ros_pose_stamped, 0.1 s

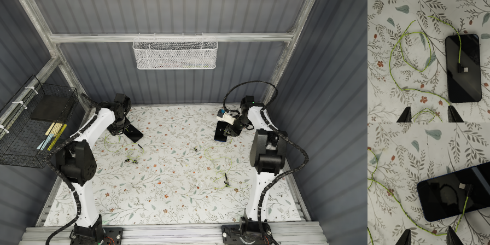R 462 -290 89, 20 40 -89, 84 -53 -5, 37. L 458 280 132, 30 31 -90, 70 -71 -1, 37. Camera -121 -57 882, 64 0 -77, -2 -100 -1
right_pose: {position: {x: 0.4615, y: -0.2901, z: 0.0887}, orientation: {x: -0.856, y: -0.464, z: -0.188, w: 0.132}}
right_gripper: {position: 0.0365}
left_pose: {position: {x: 0.4577, y: 0.2802, z: 0.1322}, orientation: {x: -0.902, y: -0.370, z: -0.204, w: 0.089}}
left_gripper: {position: 0.0372}

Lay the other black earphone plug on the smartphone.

right_pose: {position: {x: 0.4481, y: -0.2911, z: 0.1158}, orientation: {x: -0.852, y: -0.467, z: -0.202, w: 0.123}}
right_gripper: {position: 0.0373}
left_pose: {position: {x: 0.4577, y: 0.2802, z: 0.1322}, orientation: {x: -0.902, y: -0.370, z: -0.204, w: 0.090}}
left_gripper: {position: 0.0379}
